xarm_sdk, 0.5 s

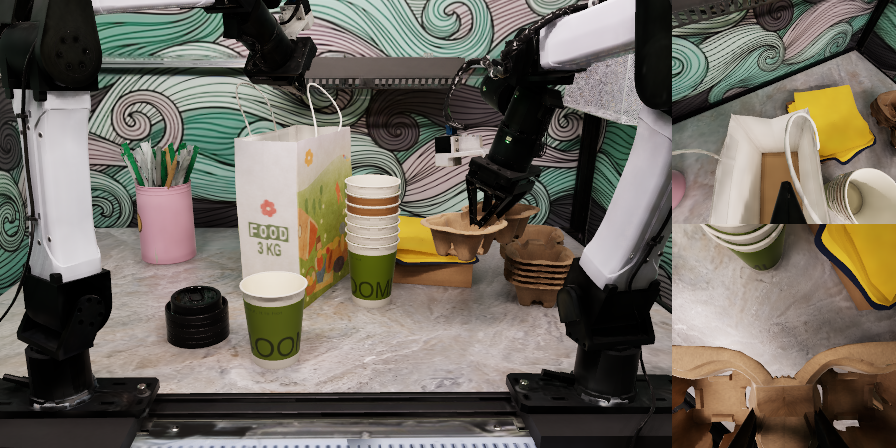R 230 -219 168, 18 25 -95, 73 -68 -3, 36. L 390 49 342, 72 -37 -59, -45 -89 1, 0. Camera -586 6 403, 96 -1 -28, -1 -100 0
right.set_servo_cartesian([229.8, -219.0, 167.6, -177.9, -17.9, 46.6])
right.set_gripper_position(326)
left.set_servo_cartesian([390.4, 49.4, 341.8, 179.1, -54.0, -26.3])
left.set_gripper_position(0)

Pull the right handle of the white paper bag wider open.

right.set_servo_cartesian([194.3, -165.7, 135.6, -179.9, -19.1, 26.6])
right.set_gripper_position(304)
left.set_servo_cartesian([388.9, 14.2, 345.1, 180.5, -48.0, -26.1])
